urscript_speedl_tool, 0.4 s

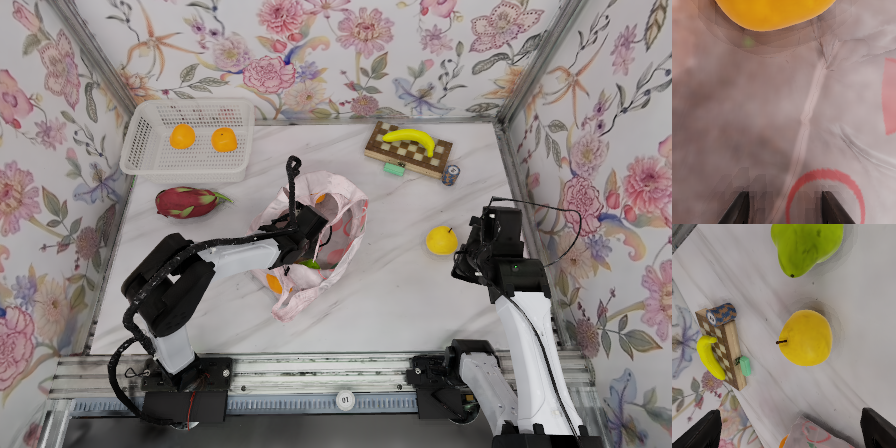R 283 752 332, 7 81 58, -30 57 -77, 84. L -93 903 419, 6 85 53, 99 3 -15, 45. Camera 931, -1 89 46, 100 1 0

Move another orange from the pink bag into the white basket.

speedl(in_tool([0.000, 0.000, 0.000, 0.00, 0.00, 0.00]), a=5) # right
rq_move(27) # right
speedl(in_tool([0.001, 0.000, 0.001, -0.01, 0.01, 0.00]), a=5) # left
rq_move(135) # left
